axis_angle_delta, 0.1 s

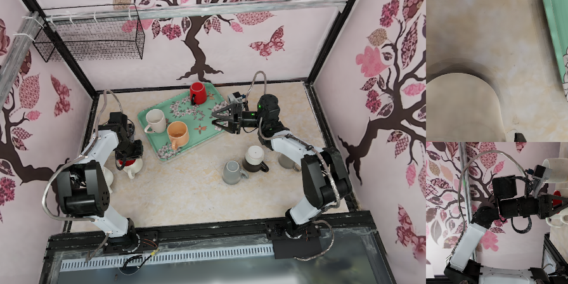R 346 -44 280, 13 99 -1, -2 -1 -100, 44. L 326 293 74, 13 -8 -99, 9 -99 9, 18. Camera -130 -11 956, 49 -2 -87, -7 -100 -2

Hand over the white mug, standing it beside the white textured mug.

right position: 0.0 0.0 0.0; rotation: 0.27 -0.96 0.05 0.1; gripper: 4.4
left position: 0.2 0.0 0.0; rotation: 0.30 -0.95 0.00 0.4; gripper: 4.6
